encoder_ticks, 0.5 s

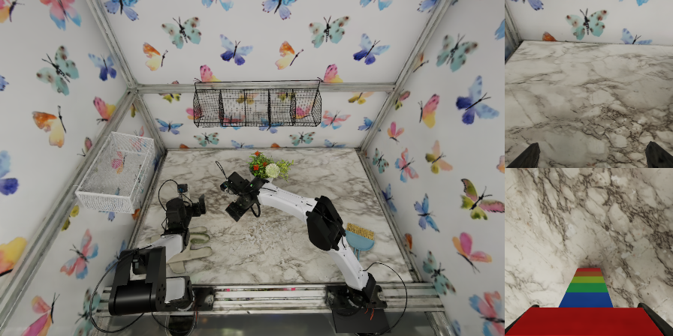R joints 53 134 116 -52 0 2, 324 122 77, 21 29 -93, 77 -64 -2, 85. L joints 4 77 19 35 5 -2, 356 316 117, 92 -2 -39, 0 -100 5, 85. Camera -117 65 897, 63 -1 -78, -1 -100 0
2655,3568,3371,1455,2052,2070,85,2091,2923,2266,2442,2102,2029,85

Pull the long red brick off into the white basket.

2669,3270,2645,2122,2078,2066,54,1935,3109,2722,1814,2088,1638,86
